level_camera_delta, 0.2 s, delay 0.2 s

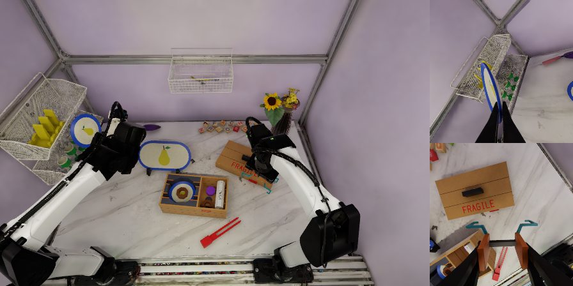R 179 685 420, 15 95 27, 80 5 -60, 62. L -373 527 454, -75 23 62, 55 73 40, 4. Camera 881, 0 77 63, 100 0 0

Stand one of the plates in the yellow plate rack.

R508502490496500497499 L440427583574463466496
